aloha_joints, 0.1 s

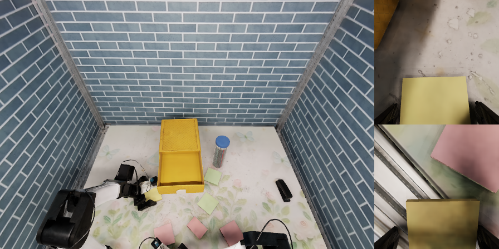R joints 93 107 63 -35 10 43, 13 57 15, 16 20 -97, 75 -66 -1, 93. L joints -7 94 39 -15 33 58, 286 180 16, 21 -58 -79, -94 -33 0, 93. Camera -65 0 888, 68 1 -73, 2 -100 0
[-0.118, 1.647, 0.673, -0.258, 0.583, 1.019, 1.00, 1.617, 1.862, 1.099, -0.607, 0.167, 0.749, 1.00]

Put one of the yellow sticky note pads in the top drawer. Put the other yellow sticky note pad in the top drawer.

[-0.116, 1.645, 0.668, -0.249, 0.566, 1.018, 1.00, 1.615, 1.860, 1.079, -0.596, 0.174, 0.757, 1.00]
